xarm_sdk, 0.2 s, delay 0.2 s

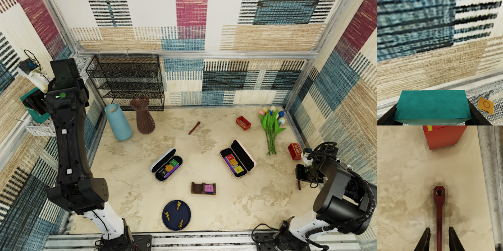R 260 -471 33, 27 -10 -96, -24 -97 3, 24. L 359 544 462, 22 95 -24, 96 -25 -11, 69. Camera -108 54 875, 63 0 -77, -1 -100 -1
right.set_servo_cartesian([259.9, -470.6, 32.5, 178.1, -16.5, -13.6])
right.set_gripper_position(223)
left.set_servo_cartesian([359.3, 544.5, 462.1, -155.5, -74.8, 51.8])
left.set_gripper_position(638)

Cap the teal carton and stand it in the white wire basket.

right.set_servo_cartesian([270.0, -473.7, 19.9, 178.8, -14.3, -13.8])
right.set_gripper_position(222)
left.set_servo_cartesian([353.0, 540.8, 449.9, -163.7, -76.3, 59.2])
left.set_gripper_position(579)
